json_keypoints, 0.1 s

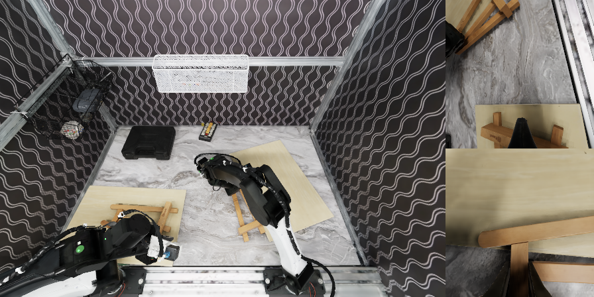R 359 -137 32, 29 -58 -76, -92 -39 -5, 18. L 103 112 135, 29 -55 -78, -88 16 -44, 0. Camera -56 -62 800, 63 0 -78, 0 -100 0
{"right": {"points": [323.6, -68.0, 123.4, 376.1, -129.7, 32.8, 341.0, -144.7, 30.8]}, "left": {"points": [68.1, 177.4, 229.4, 94.4, 113.4, 130.9, 112.1, 110.2, 139.7]}}

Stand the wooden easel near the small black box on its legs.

{"right": {"points": [312.2, -73.0, 175.1, 366.8, -128.0, 82.6, 344.0, -137.8, 78.4]}, "left": {"points": [68.6, 179.2, 232.3, 98.3, 114.3, 135.3, 115.9, 111.8, 144.4]}}
